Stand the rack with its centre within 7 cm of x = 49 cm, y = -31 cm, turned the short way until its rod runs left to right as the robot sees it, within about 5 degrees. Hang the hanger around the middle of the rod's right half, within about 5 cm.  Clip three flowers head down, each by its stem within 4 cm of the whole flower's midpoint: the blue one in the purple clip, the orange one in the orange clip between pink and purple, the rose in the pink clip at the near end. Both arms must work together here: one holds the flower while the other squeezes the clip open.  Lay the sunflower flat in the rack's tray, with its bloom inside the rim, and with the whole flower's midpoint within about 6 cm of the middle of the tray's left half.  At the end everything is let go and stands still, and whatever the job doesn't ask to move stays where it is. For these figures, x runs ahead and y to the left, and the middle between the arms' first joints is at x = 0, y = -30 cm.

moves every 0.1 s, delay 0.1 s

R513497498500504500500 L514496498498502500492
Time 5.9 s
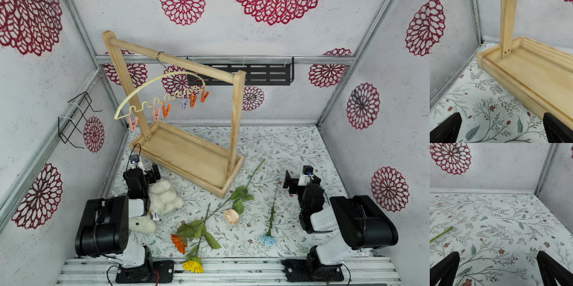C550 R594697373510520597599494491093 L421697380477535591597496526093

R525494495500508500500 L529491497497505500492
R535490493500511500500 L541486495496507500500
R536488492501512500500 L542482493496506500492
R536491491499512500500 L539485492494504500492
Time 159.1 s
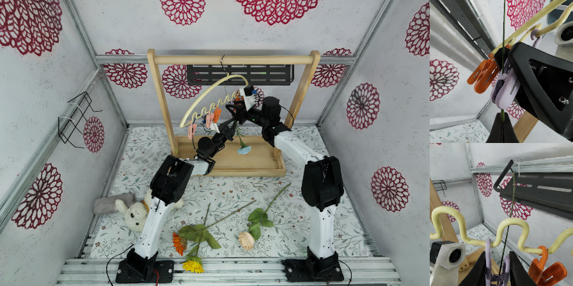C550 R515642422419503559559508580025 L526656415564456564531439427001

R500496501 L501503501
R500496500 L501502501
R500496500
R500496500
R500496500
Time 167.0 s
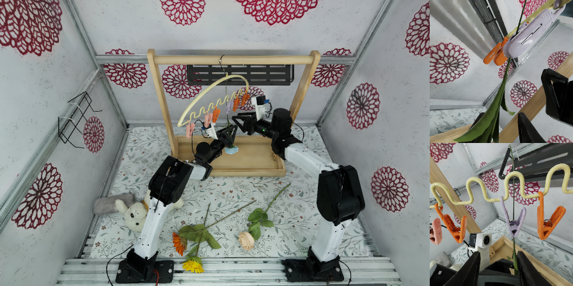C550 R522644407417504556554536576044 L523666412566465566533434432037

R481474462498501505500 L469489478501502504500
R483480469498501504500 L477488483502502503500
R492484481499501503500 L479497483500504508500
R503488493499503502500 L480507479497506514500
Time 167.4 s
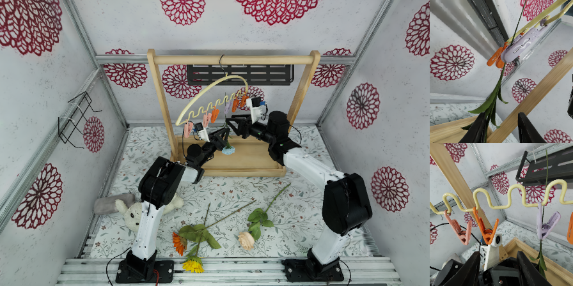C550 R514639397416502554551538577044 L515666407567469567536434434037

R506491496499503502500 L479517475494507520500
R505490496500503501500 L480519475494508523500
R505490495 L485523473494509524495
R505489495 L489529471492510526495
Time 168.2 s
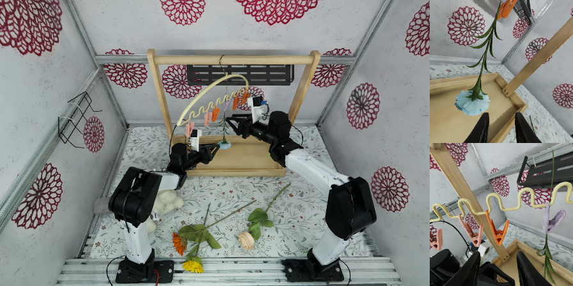C550 R515635395418501557553538576044 L504677391580509559553444436031

R499503501 L494536461492510527500
R500502501 L495536460492510527500
L497534458492511527495
L498534456492511528495
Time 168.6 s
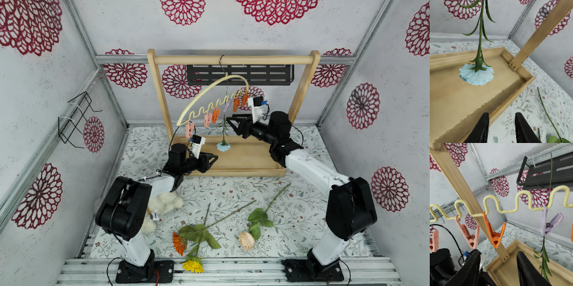C550 R515636395418501557553539576044 L501684382580532551560455434030

L500533454491511528495
L500530454492510528500
L498527455492509528500
L498522457494509528500
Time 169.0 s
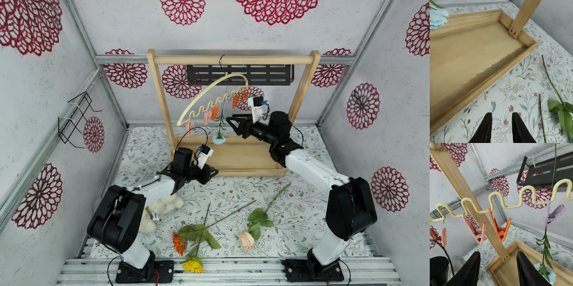C550 R515636395418501557553539576044 L503693368574555539563465430024

L497517458494509527500
L496514459494509527500
L495513459494508527500
L494512459494508527500
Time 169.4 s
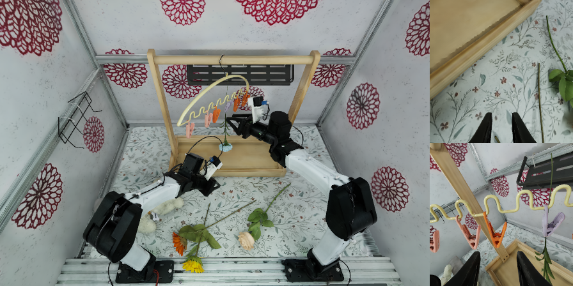C550 R515636395418501557553539576044 L504699355561574527562477425024

L492511458493508527500
L491509458493507528500
L489507459492507528500
L487507459491506528500
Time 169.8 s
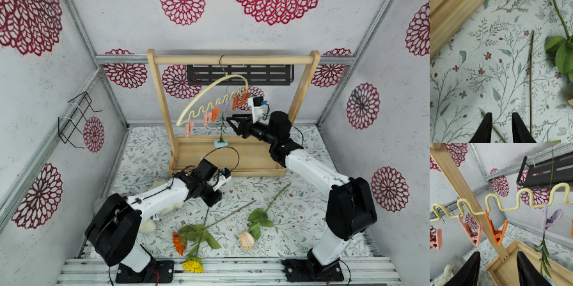C550 R515636395418501557553539576044 L505701342544588518558487420024

L485508471492503522500
L483511472492502521500
L482510473492501520500
L486507474492502519500
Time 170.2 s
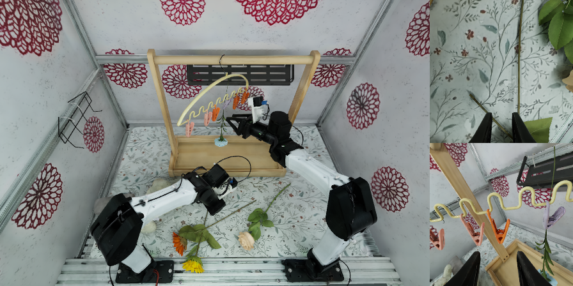C550 R515636395418501557553539576044 L504702333527596510554494416024

L489504480494501515500
L488504484494500514500
L488503485494499513500
L489503485495500513500
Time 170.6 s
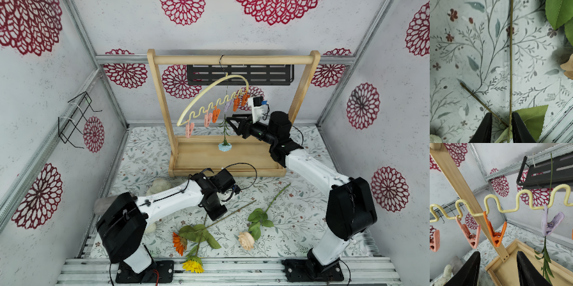C550 R515636395418501557553539576044 L503703328517598505552496415024

L490502485495500512500
L489502485495500512500
L490502486495500511500
L490502486495500511500
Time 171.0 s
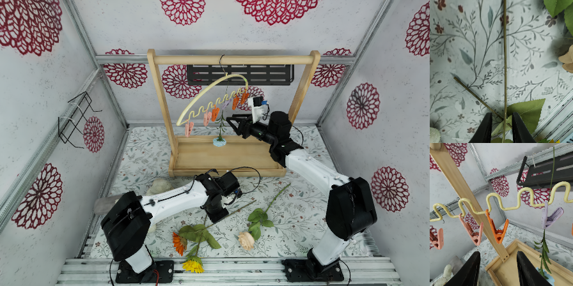C550 R515636395418501557553539576044 L503703325510599503550497414024

L490502489496499510500
L491501492497499508500
L491501495498499507500
L492500496498499506500
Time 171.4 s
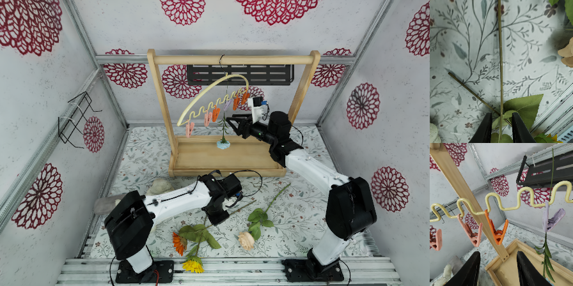C550 R515636396418501557553539576044 L502704323506600501550498413024

L493500496498499505500
L493500496498499505500
L494501496498499504500
L495501497499499503500
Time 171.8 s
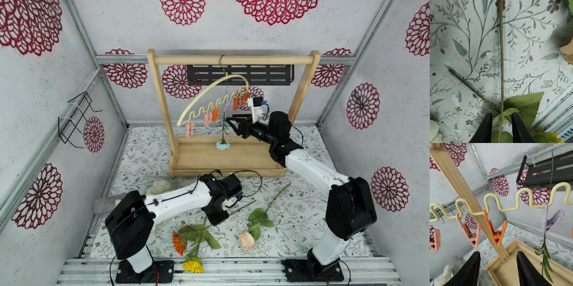C550 R515636396418501557553539576044 L501703322503600500551498414024

L497501498
hold
hold
hold
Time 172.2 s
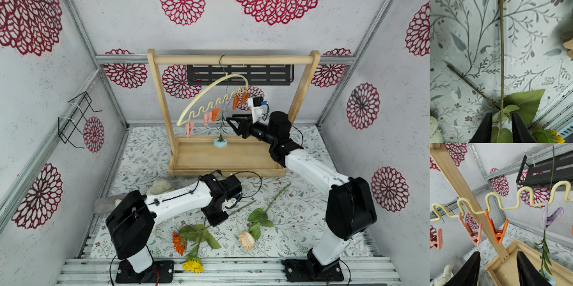C550 R515636396418501557553539576044 L500704322501600499551499414024

hold
hold
hold
hold
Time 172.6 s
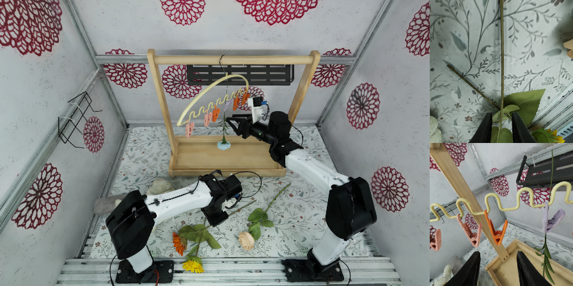C550 R515636396418501557553539576044 L500704322501600499551499414024

hold
hold
hold
hold
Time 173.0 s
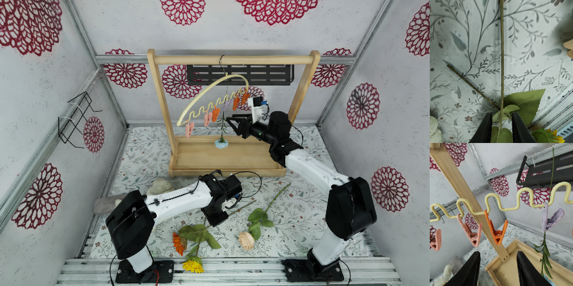C550 R515636396418501557553539576044 L500704322501600499551499414024

hold
hold
hold
hold
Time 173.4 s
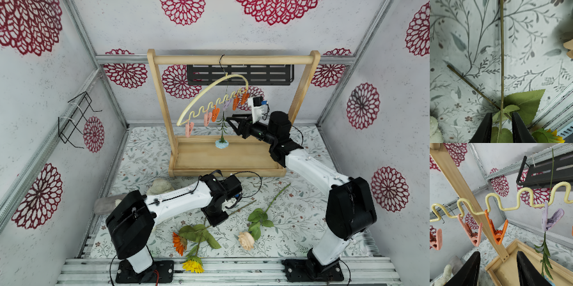C550 R515636396418501557553539576044 L500704322501600499551499414024

hold
hold
hold
hold
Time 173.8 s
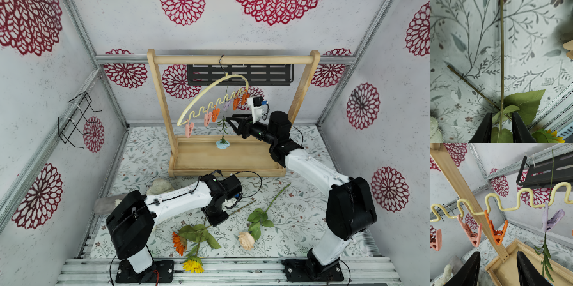C550 R515636396418501557553539576044 L501704322501600500551499414024

hold
hold
hold
hold
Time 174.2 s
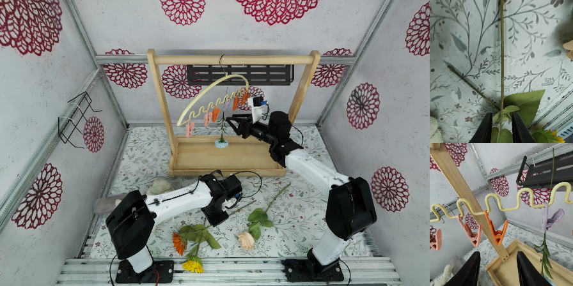C550 R515636396418501557553539576044 L501704322501600500551499414024

hold
hold
hold
hold
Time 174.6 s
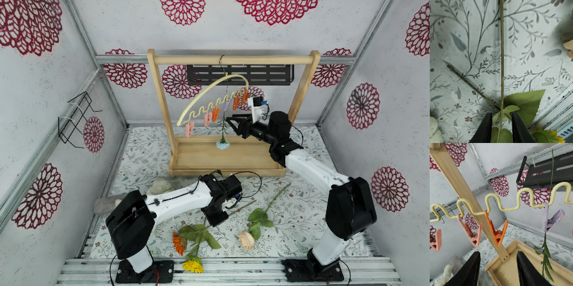C550 R515636396418501557553539576044 L500704322501600499551499414024

hold
hold
hold
hold
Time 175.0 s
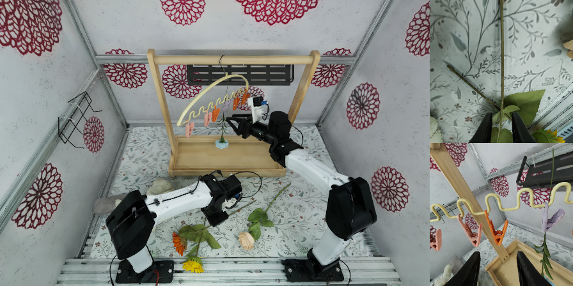C550 R515636396418501557553539576044 L500704322501600499551499414024

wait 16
L501513500
L501527500
L502535500500501500500
L504537502
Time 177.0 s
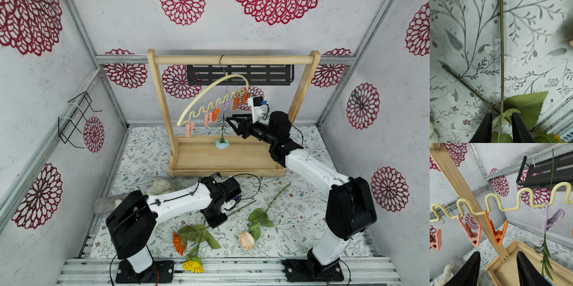C550 R515636396418501557553539576044 L499708321501600499551499414024

L507533504
L507528505
L507517505
L506510504
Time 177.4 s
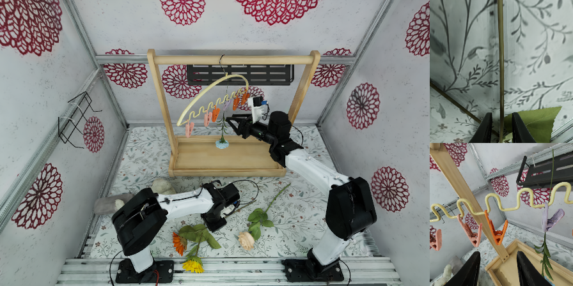C550 R515636396418501557553539576044 L499717321501600499551499414024

L504506503500501500477
L502506501500501501477
L501506500499501501493
L501506500
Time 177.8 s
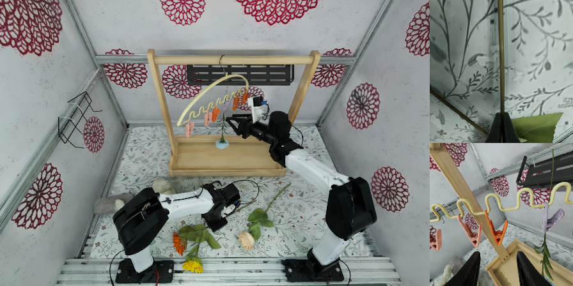C550 R515636396418501557553539576044 L501717321502600500551499414003

L501505500
L500505500
L500490500
L500475500
L500461500
L500451500
L497460498
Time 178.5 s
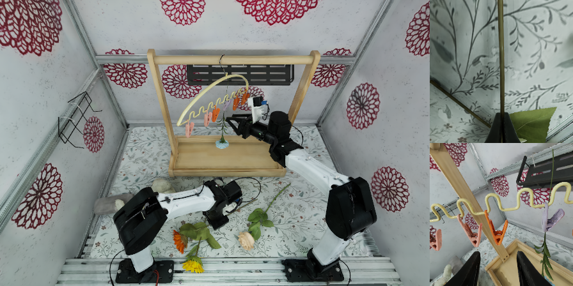C550 R515636396418501557553539576044 L502713322501600499550499414003

L494472496
L492484495
L494488496
L496488498
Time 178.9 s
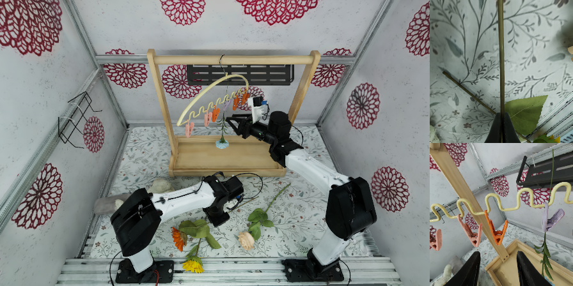C550 R515636396418501557553539576044 L502707322500600499550499414003

L498488499
L499489500
L501491501
L501495501
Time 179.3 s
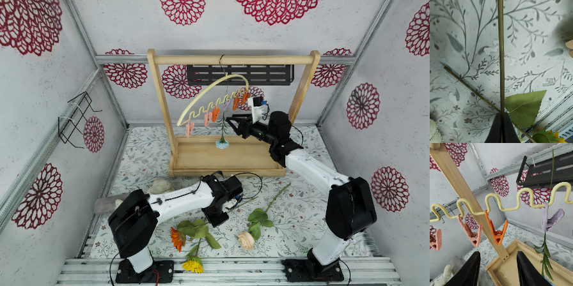C550 R515636396418501557553539576044 L501705322500600499550499413003

hold
hold
hold
L492489502506498495498
L483477504511496491498
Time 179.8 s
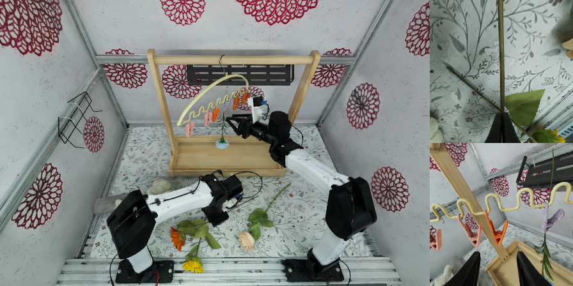C550 R515636396418501557553539576044 L501704322501600499550499413003

L483477503511496491498
L481475506513495490498
L479478508514494490498
L480488507510494493498
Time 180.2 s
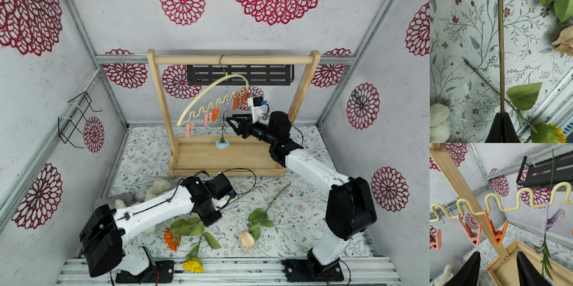C550 R515636396418501557553539576044 L496693321513598511552503415003

L481481509512494491498
L482478511514493489498
L484485509511494492498
L483480510513494490498
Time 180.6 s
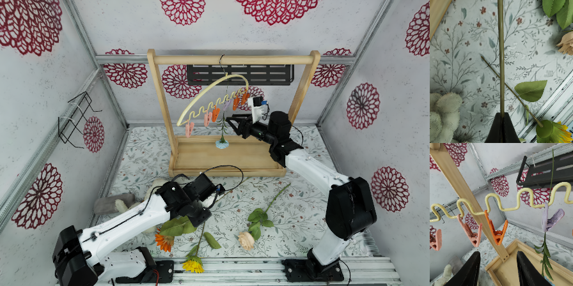C550 R515636396418501557553539576044 L489685322523594524557507418003

L482478512514494488498
L486486510511495491498
L485480511512495489498
L486477513513495487498
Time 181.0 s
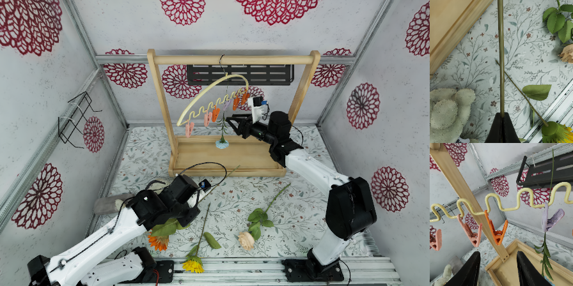C550 R515636396418501557553539576044 L482677323532587538563510423003

L481473515514493484498
L482468515516494481498
L486468515515496479498
L489471516514497479498
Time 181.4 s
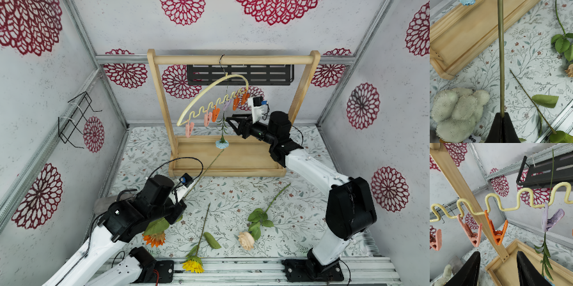C550 R515636396418501557553539576044 L473667326540574554573510432003

L493471517513499478498
L496471519513500477498
L498471520513501475498
L500471521513502474498
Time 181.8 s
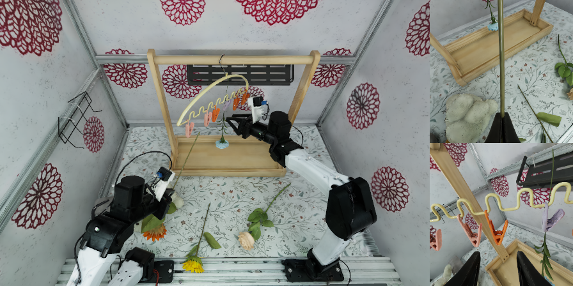C550 R515636396418501557553539576044 L465659331546558567582502442003

L503472523512504473498
L505472524511504472498
L508476527509505471498
L509479530508505470498
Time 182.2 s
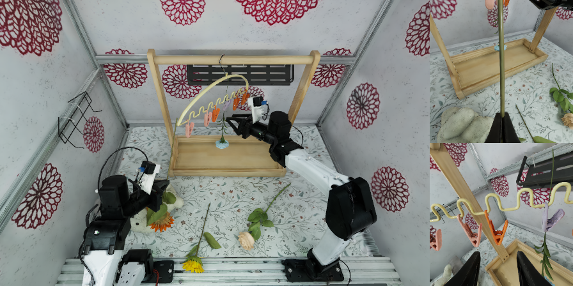C550 R515636396418501557553539576044 L462654337554540574583486447003

L511485535505506470498
L512488538504505470498
L516490541503506471498
L519491542503507472498
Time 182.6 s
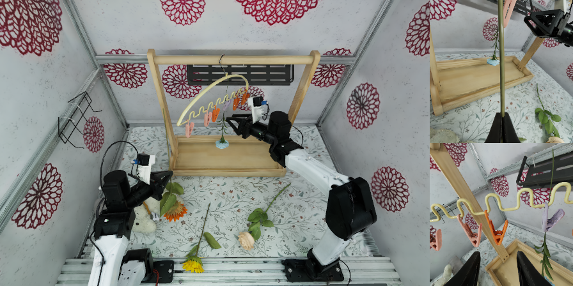C550 R515636396418501557553539576044 L464656347564525573576462447003

L517487530505506479498
L520486528507507481498
L522486528508508482498
L524491531507509483498
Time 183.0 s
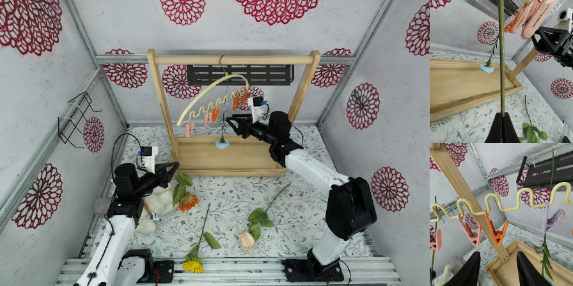C550 R515636396418501557553539576044 L468658358570515570564444447003

L525495533506509484498
L526495532506509485498
L528488532509510485498
L520482523511508489498
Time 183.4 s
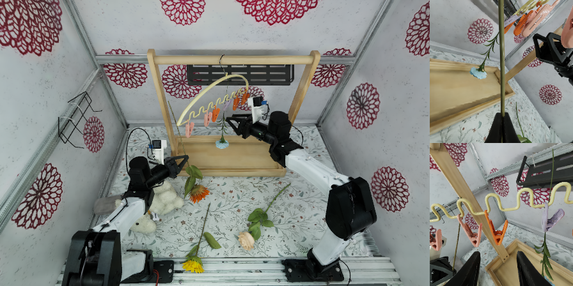C550 R515636396418501557553539576044 L476664369576508564552432447003

L520476523513508490498
L523474525515509491498
L528480532514511491498
L522487522510509493498
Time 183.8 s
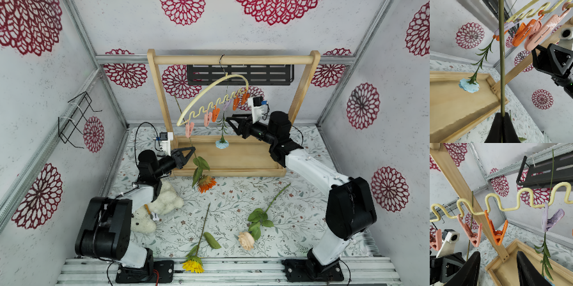C550 R515636396418501557553539576044 L482663380581498559542431441003

R495500503499501501500 L521486520511508494498
R490500505 L522482521514509494498
R488500508498503502500 L525482528515510494498
R489501507498503501500 L520489521512508496498
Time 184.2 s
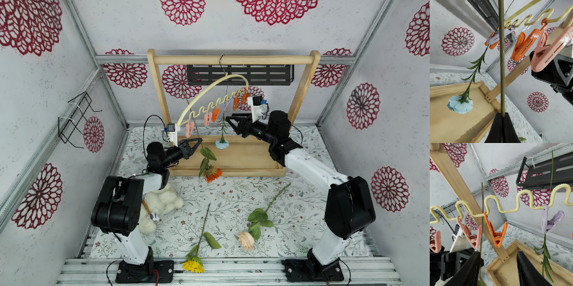C550 R515636397418501557553539575044 L489660389584490553534433433003

R490501506499503501500 L517490515511507497498
R493500506 L514488511511506498498
R494501507 L514489512511506498498
R494501506 L513494510509505498498
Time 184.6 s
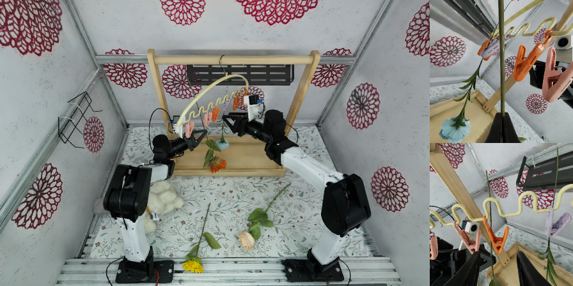C550 R512636398419500558554540574044 L493656397586483547529439426003

R494501504 L511498508507504498498
R495501503 L510500506506504499498
R495501503 L509500505506504499498
R495501503 L508501504506504499498
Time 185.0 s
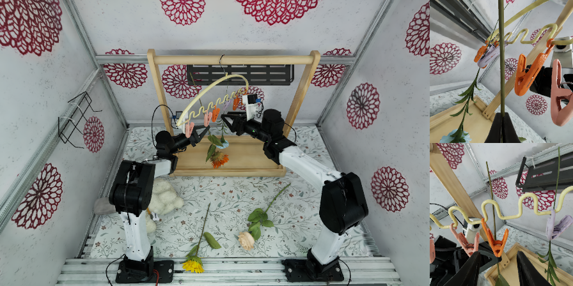C550 R511635399419500559554540574044 L496654400587480544526442423003

R495502503 L508502504506504499498
R495503503 L509503504505503499498
R496503502 L508503502504503499498
R497502502 L506504500503503499498
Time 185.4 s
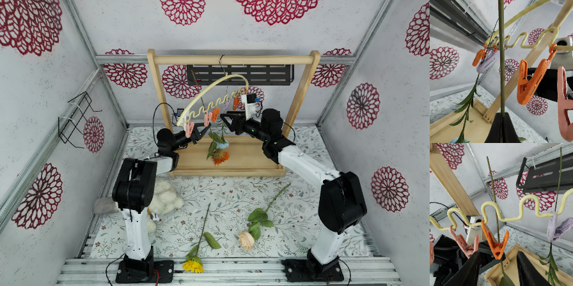C550 R510635400419500559554540574044 L497653403588478542525445420003

R497502501 L505505499503502499498
R497502501 L504506499503502499498
R498502501 L504507499502502500498
R498502501 L504506499502502500498
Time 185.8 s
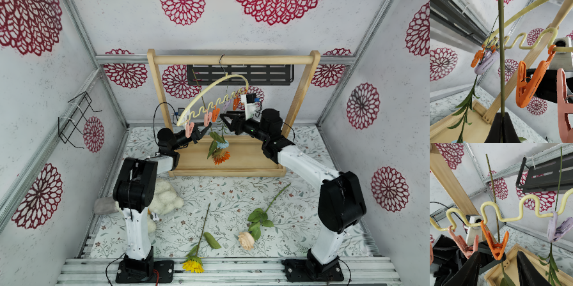C550 R510635400419500559554540574044 L497653403588478541524446419003

R499501501 L503505499
L502502498
L501499498
L500498499
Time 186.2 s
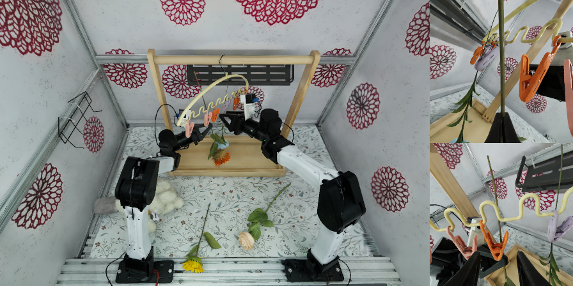C550 R509636400420500560555540573044 L498655402589478540523447419003

hold
hold
hold
R497500502 L502500499
R493499504 L503500497
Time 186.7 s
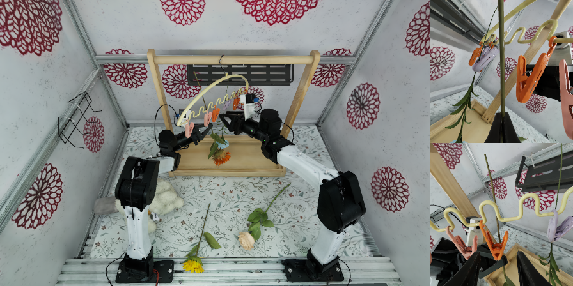C550 R509636400420500560555540573044 L498654402589477539522448418003

R489500507 L505500495
R487501508 L506500493
R488502509 L503500495
R490502509 L500500496
